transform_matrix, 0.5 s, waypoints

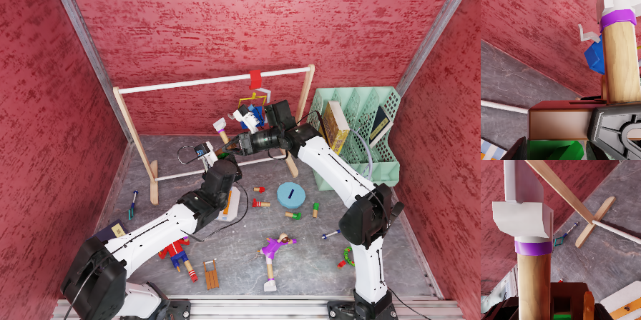R 408 94 305, 9 90 -43, 68 -37 -63, 47. L 385 107 271, 95 -10 -28, 9 -82 57, 46. Camera -119 73 890, 63 -1 -77, 0 -100 2
right matrix: 0.724 0.684 0.093 0.408 0.233 -0.368 0.900 0.094 0.650 -0.630 -0.426 0.305; gripper: 0.047
left matrix: 0.287 0.087 0.954 0.385 0.565 -0.819 -0.095 0.107 0.773 0.567 -0.285 0.271; gripper: 0.046

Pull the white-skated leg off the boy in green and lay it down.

right matrix: 0.723 0.684 0.094 0.408 0.232 -0.368 0.900 0.094 0.650 -0.630 -0.425 0.305; gripper: 0.002
left matrix: 0.285 0.092 0.954 0.385 0.564 -0.821 -0.089 0.108 0.775 0.563 -0.286 0.271; gripper: 0.000
